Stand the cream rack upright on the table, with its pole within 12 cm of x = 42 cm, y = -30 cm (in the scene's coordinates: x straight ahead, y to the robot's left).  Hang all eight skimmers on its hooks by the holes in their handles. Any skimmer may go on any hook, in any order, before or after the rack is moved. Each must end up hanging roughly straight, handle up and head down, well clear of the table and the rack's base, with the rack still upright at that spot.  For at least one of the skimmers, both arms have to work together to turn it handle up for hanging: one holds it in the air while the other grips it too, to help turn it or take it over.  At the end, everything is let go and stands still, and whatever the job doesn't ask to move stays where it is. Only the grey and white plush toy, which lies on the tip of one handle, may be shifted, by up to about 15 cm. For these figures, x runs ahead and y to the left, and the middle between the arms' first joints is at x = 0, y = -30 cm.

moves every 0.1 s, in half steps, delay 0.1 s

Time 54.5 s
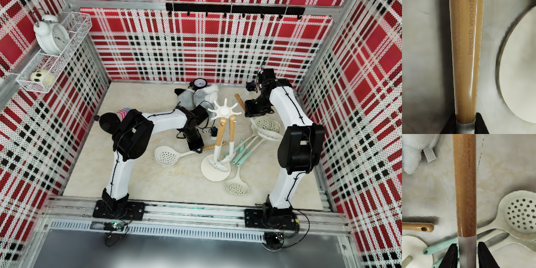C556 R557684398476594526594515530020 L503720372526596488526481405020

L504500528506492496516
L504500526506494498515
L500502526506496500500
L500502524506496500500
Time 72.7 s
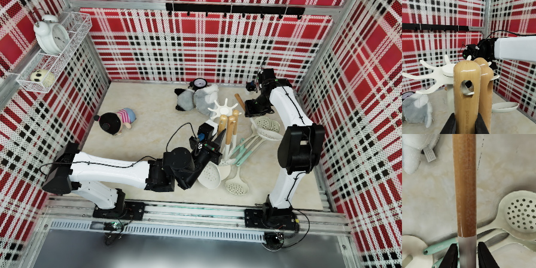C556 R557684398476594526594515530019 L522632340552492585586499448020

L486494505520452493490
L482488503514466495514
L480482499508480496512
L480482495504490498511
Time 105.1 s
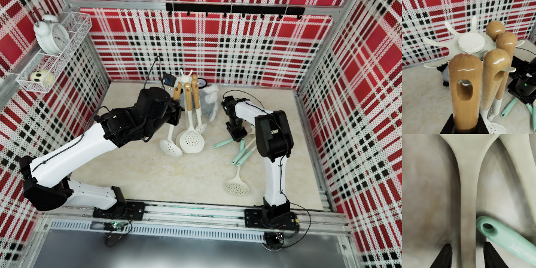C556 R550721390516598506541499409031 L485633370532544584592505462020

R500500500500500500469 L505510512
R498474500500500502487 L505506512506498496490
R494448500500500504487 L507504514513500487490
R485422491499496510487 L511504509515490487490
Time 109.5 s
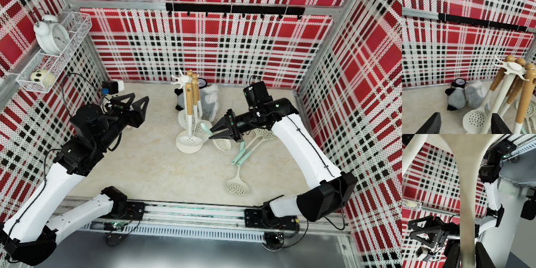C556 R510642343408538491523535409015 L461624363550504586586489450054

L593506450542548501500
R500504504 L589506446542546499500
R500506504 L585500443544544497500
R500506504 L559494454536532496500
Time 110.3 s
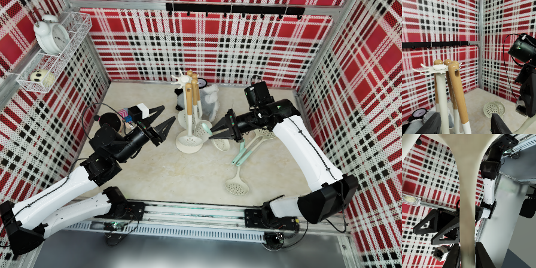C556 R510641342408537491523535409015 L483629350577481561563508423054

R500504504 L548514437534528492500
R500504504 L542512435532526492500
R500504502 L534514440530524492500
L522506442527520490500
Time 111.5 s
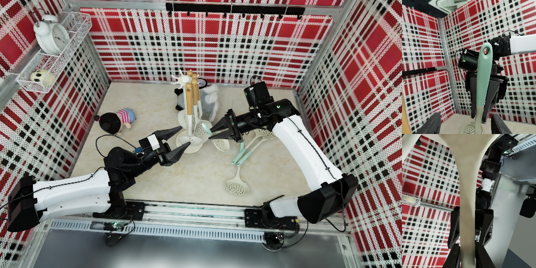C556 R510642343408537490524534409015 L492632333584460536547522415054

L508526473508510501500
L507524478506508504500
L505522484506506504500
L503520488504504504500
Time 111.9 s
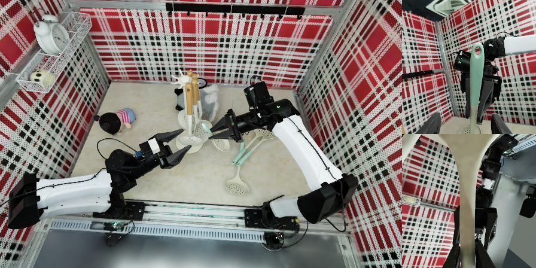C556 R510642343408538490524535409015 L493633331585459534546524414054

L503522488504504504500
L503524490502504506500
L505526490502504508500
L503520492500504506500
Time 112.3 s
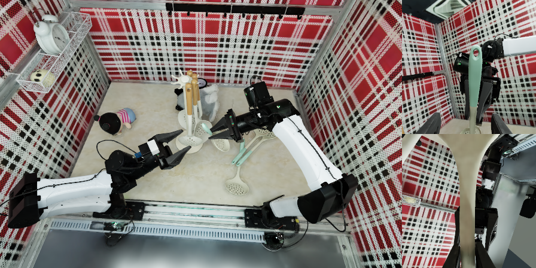C556 R510642343408538491524535409015 L493634331585459532545525414054

L504512494
L504508498
L504506500
L502504500
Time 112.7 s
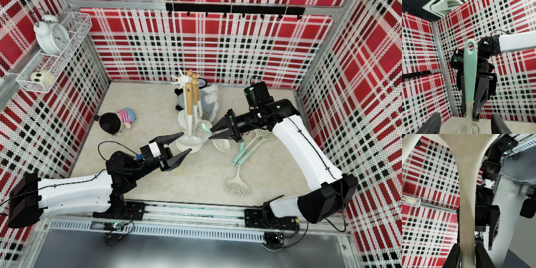C556 R510642343408538491523535409015 L493635330586459531544526414054

hold
hold
L500504500
hold
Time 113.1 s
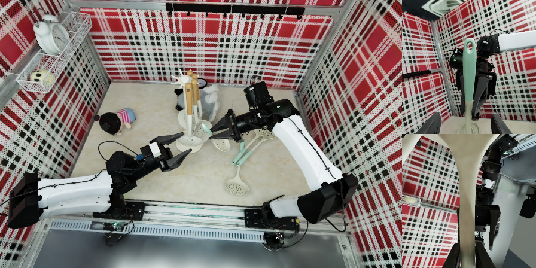C556 R510642343408538491523535409014 L493636330586460531543526414054

hold
hold
L533478510502502500496
L567456516
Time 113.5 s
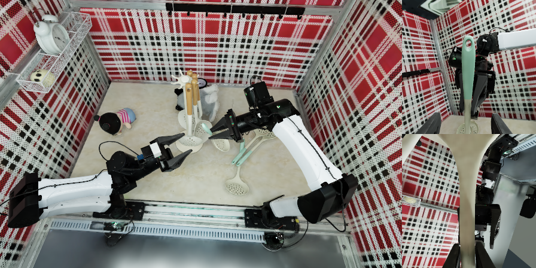C556 R510642343408538491523535409014 L494636330587461531543526414054

L573444517
L555438513505502492500
L523440509507500488500
L514440505507498486500
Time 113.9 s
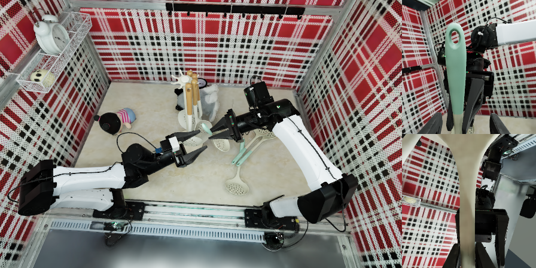C556 R510642343408538491523535409014 L506634333589465529539527412051

L510448505507498488500
L510454503505498490500
L508458505505498490500
L508456505505498490500
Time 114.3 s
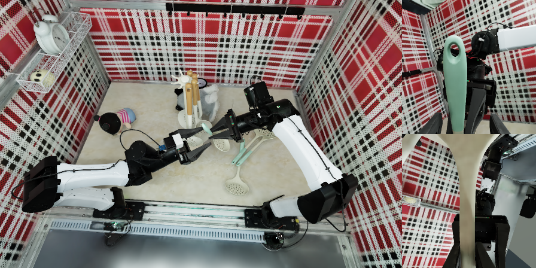C556 R510642343408538491523535409014 L509631333589464529539528412051

L510458507505498490500
L508458505505498490500
L504460504503498490500
L500462502503498490500
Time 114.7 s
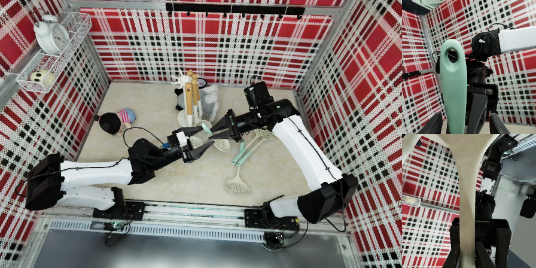C556 R510642343408538491523535409014 L511631334589464529539528412051

L496464500503498490500
L496466502503498492500
L496468502503498492500
L496468502503498492500
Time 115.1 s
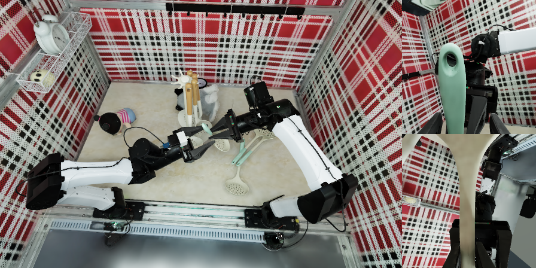C556 R510642343408538491523535409014 L511629334589463528539528412051

L496474502503498492500
L496484504
L498494504
L498498504
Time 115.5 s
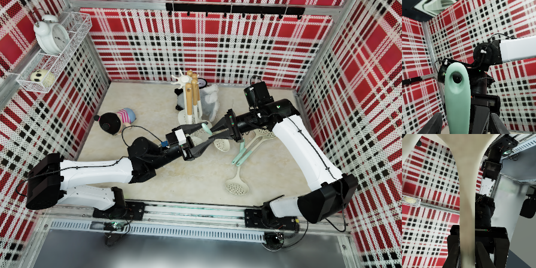C556 R510642343408538491523535409014 L511626334588460528540528413051

hold
hold
hold
hold
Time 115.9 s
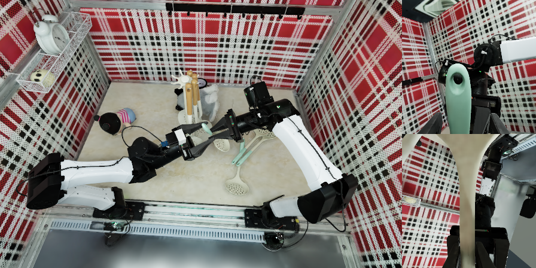C556 R510642343408538491523535409014 L511626334587460528541528413051

hold
L498500506
L495498512
L497498510
L498498506
hold
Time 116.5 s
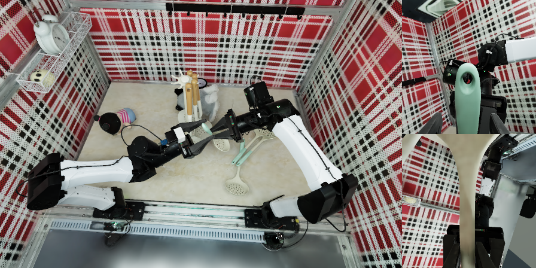C556 R510642343408538491523535409014 L510626336586459530543528414051

hold
L502502498498502502460
L502502498498502502460
L502504498498502502467
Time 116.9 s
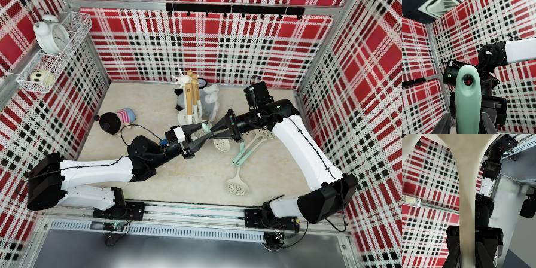C556 R510642343408538491523535409014 L510626335587459528541528414019

L500502500498500502481
L500502500498500500482
L500502500498500500482
R500498500500500500527
R500498500500500500527
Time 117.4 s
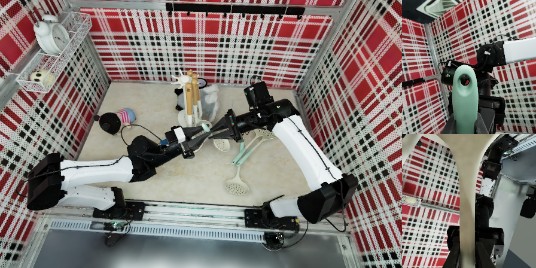C556 R510642343408538491523535409018 L510626335587460528541528413019

R500498500500500500521
L496494498
L494492498
L496492498
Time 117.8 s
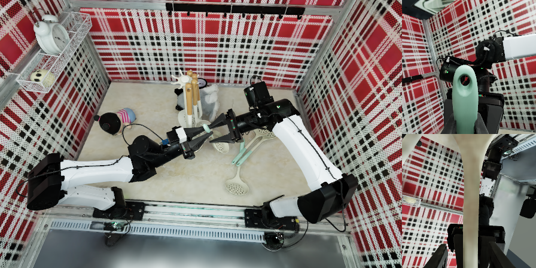C556 R510642343408538491523535409040 L511627335588462529540528413019

R516498507502502498500 L496492498
R533496512504502496500 L496492498
R556504525507504488500 L473504490500498498490
R568516532509504479500 L451516483496498500490
R570540530510502467500 L459516491484490507490
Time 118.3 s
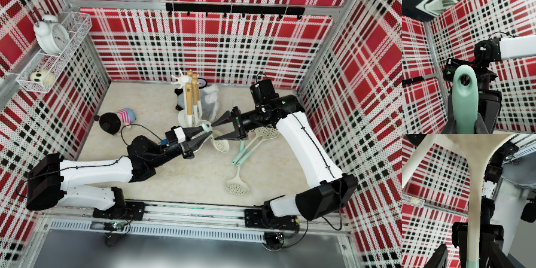C556 R518641348410543496522538410040 L506625334586459529542527413019

R572562524509500457500 L486514503471484514490
R553556513508498463500 L513522513471484518490
R555560517509498459500 L532524526466480526490
R560566522511498455500 L532520534464474528490
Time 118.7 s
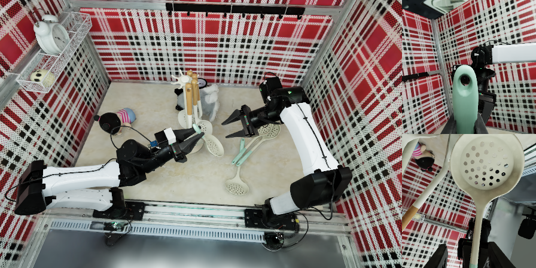C556 R526649351418557499528539412040 L506624333586466539547518414019

R549554521508498463500 L528514526469478524490
R554558525507498459500 L516524529469474524490
R560564526507496455500 L508542534466470528490
R552552523506498462500 L506542528472476526490
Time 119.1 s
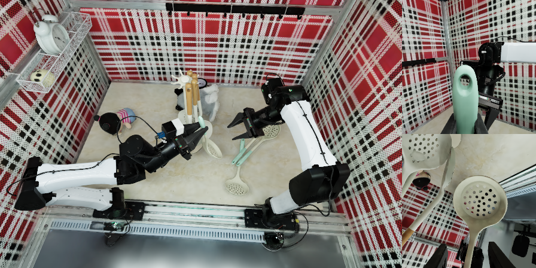C556 R533656354429571501536538415040 L507622336582479552555510417019

R558556526505496458500 L492540531471472524490
R564560528505494454500 L480542535472468526490
R556550525504494462500 L482538527477474521490
R560556528503492458500 L470534528475472520490
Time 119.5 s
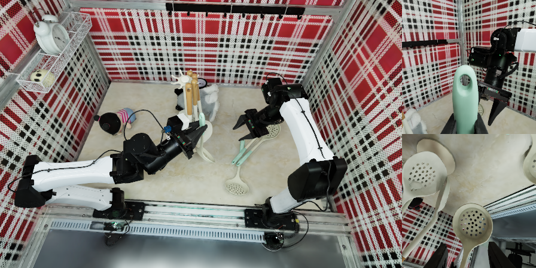C556 R540664358443582502545534417040 L505625340576492565565505424019

R564560532503490454500 L458536531473468520490
R554550529502492462500 L463530522479474517490
R556556535501490458500 L453524525477470517490
R561560540503488454500 L447528525475468520490
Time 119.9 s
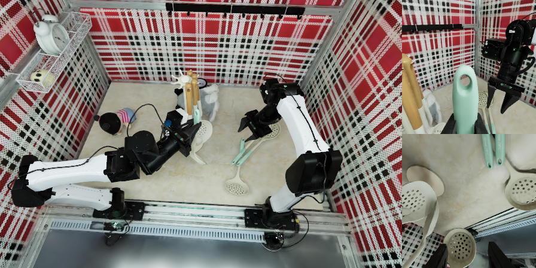C556 R546670360455590500554526420040 L501627343568503573573502432019

R550548535504490462500 L457524521479474517490
R553550543503488458500 L449524523477470517490
R555552549505486454500 L444528528473466522490
R562558558505484448500 L434524540469460522490
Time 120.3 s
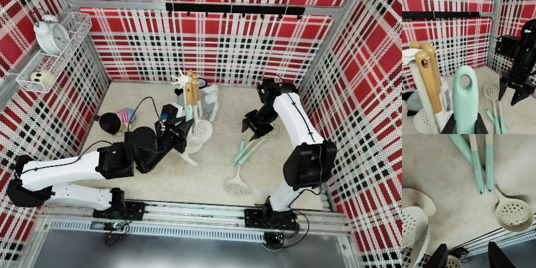C556 R553679367474597499563516424040 L493626347555516582583498444019

R562560562504482444500 L431524548467456524490
R558554566506482441500 L440536564471462524490
R554544563506482443500 L452544567477470523490
R545530551507486455500 L467546552483482521490
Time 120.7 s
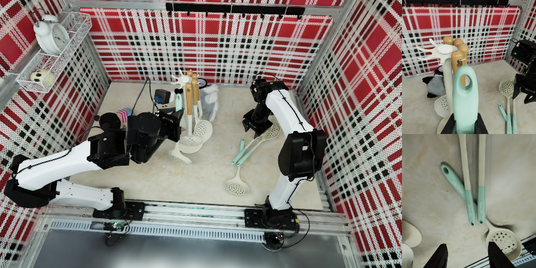C556 R558687374494600499571504430040 L486625356539527588592496461019

R541522546505488460500 L488538533489494517490
R539518542506490462500 L499524520493502510490
R533518540506490464500 L503516520495502508490
R528518532504492468500 L505514518497502508490
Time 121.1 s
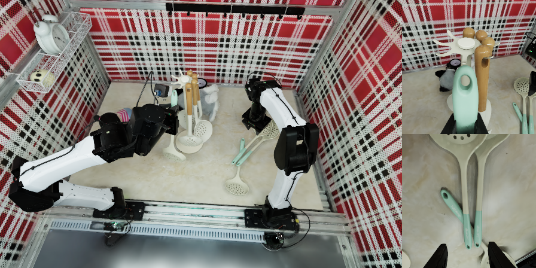C556 R562690381510599503576494435040 L483629361534532589594498465019

R526514526502494474500 L507512514497504508490
R524510525502496476500 L506508508498504506490
R520510525502496476500 L504504506500504506490
R518510525502496476500 L506504504500504506490
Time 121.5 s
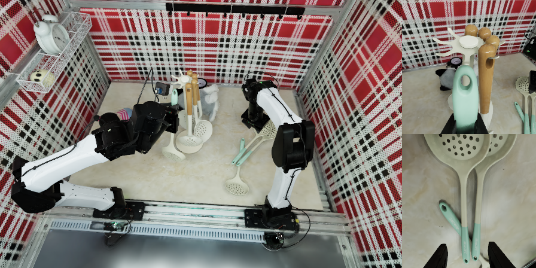C556 R564691383517598505576490436040 L484630362534533588593499464019

R517510523500494476500 L504504504
R517510521501496478500 L502506504
R517508517501498482500 L502506504
R515506511501498486500 L502506502
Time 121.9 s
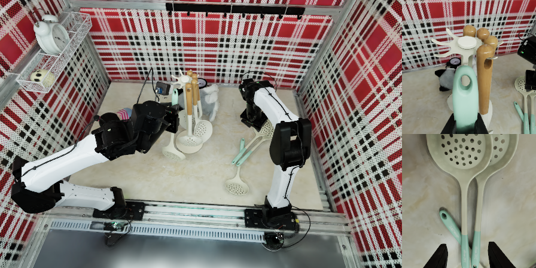C556 R565692386522597506577486438040 L484630362535533588593500463019

R513504509499500488500 L504504502
R510504507499500488500 L502504502
R510504505499500488500
R512504503499500488500
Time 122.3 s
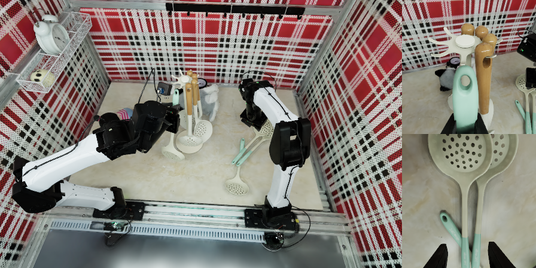C556 R566692386524597507577485438040 L484630363535534588593501463019

R510504503497500490500
R506502502498500494500
hold
R502498496
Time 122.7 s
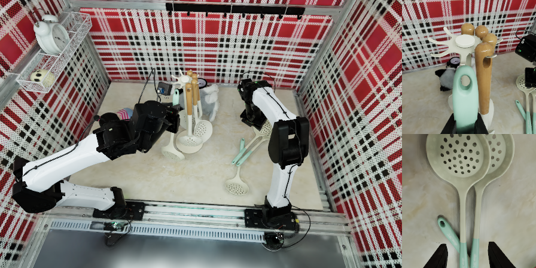C556 R566693387527596506577482439040 L484630363535534588593501463019

R500498496
hold
hold
hold
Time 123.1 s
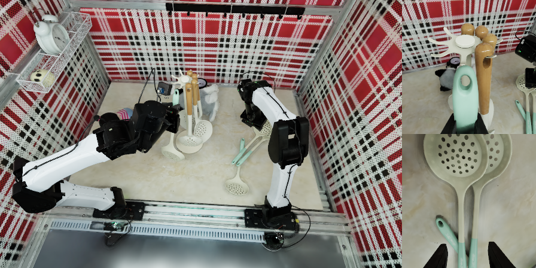C556 R567693387528596506577481439040 L484630363535534588593501463019

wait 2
R491526487503502514491 L498500504500496500490
R484554473506502526491 L495500512498494500490
R484556471506502530494 L495502512498494500490
R479554481512502533500 L499504514498494502490
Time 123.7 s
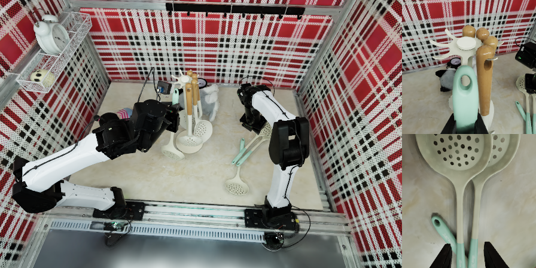C556 R566701381523597501578482440031 L484629364533533588593501464019

R478548501518504533500 L505508512
R480550499518502531500 L507506512
R482548503514502525500 L505508514498496502490
R485538511515500521500 L507506512
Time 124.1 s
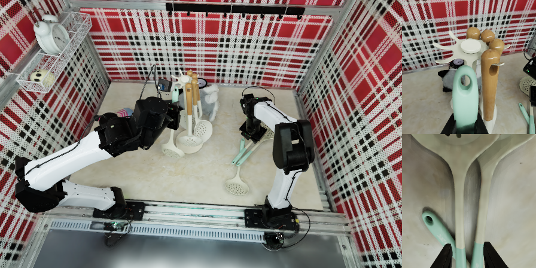C556 R564711378512599503578493438031 L484630366531534589594502466019

R489528515515500517500 L507506512498496502490
R493518510513500513500 L506506508
R495514510511500511500 L504506508
R497512508509500509500 L502508508
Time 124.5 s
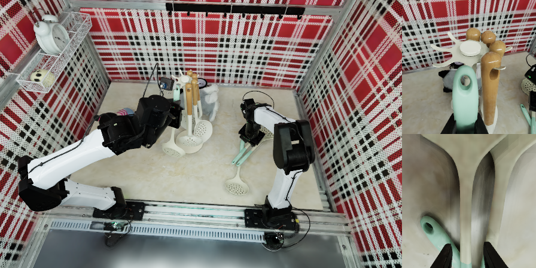C556 R563715379508599506578498438031 L485630367530535589594502467019

R498514504506502508500 L503508510
R500516502504502508500 L507508510498496502490
R500514500502502508500 L506506508
R500510498502502508500 L509506509
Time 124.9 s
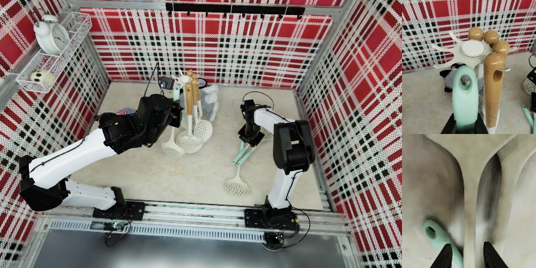C556 R562716380508599508578499438031 L485630368529535589595503468019

R500508496500502506500 L505510512498496502490
R502508494 L505508512
R502508494 L504506508
R502508494 L502504504
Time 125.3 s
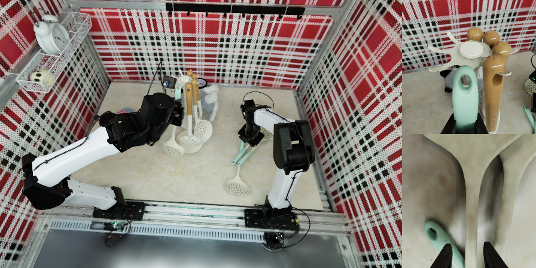C556 R562717380507599509578500437031 L486631370528536589595504469019

R502506496
hold
L500504502
L500504502
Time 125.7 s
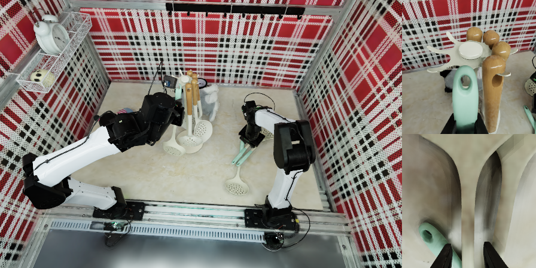C556 R563718379505600508577501437031 L486631370528536589595504469019

L500504502
hold
hold
hold
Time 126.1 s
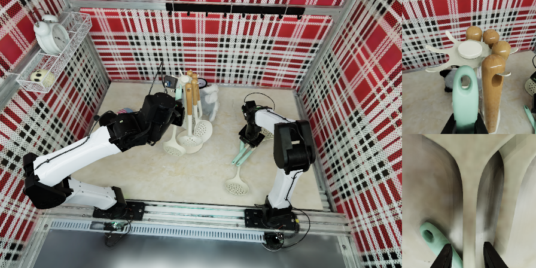C556 R562718379505600508578501437031 L486631370528537589595504469019

hold
R500502500 L500506506500498502490
R500508500 L501510512498496504490
R500506500 L503512516498496504490
R500504502 L505512514498496504490
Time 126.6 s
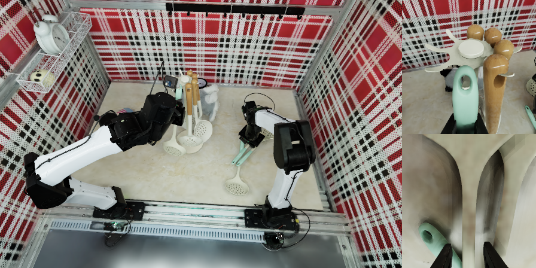C556 R563719379505600508578501437031 L486633372525538589595505471019

L505506512504508496490
L507498510511522485490
R500502502502500500470 L514498505517510485490
R500502502502500500470 L524494497521498487490
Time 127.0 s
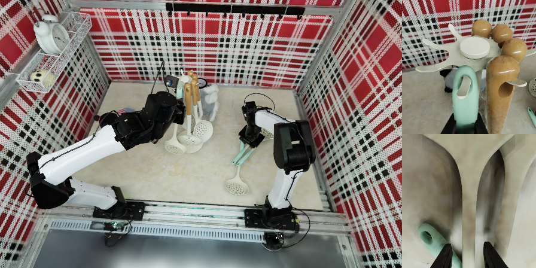C556 R562719379505600508578502437015 L486635374528534590595501470019

R498476500500500502486 L532492498524482493490
R496450500500500504486 L530494502526470494490
R486424493499504512486 L520498505524468495490
R475402486499508520490 L510498505520468495490
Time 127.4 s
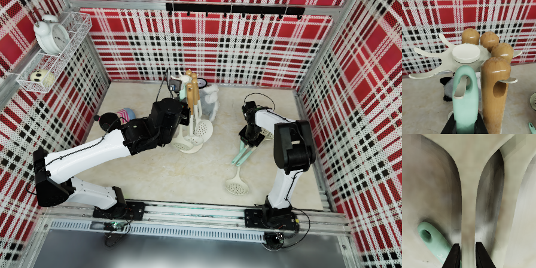C556 R562716379503600507577502437015 L491634374520524595598502479019

R473406484499510522490 L500496504516472495490
R462418468496514530490 L496494500512482495514
R455434457490518537490 L496496498508490498512
R445442447487522543490 L497496478504496498511
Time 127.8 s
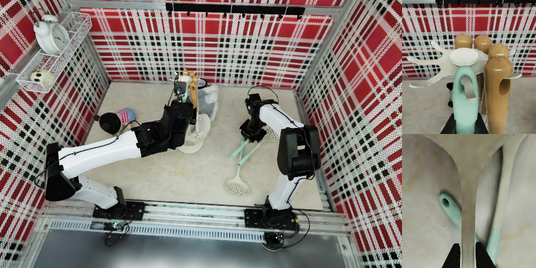C556 R558704376491599507574511433015 L491633376509518598600501490030

R441442450487524547490 L498504460
R433440450487522549490 L482508439498506502500
R429440450485522551490 L460508430496510500500
R429440452485520547490 L428514444498516498525
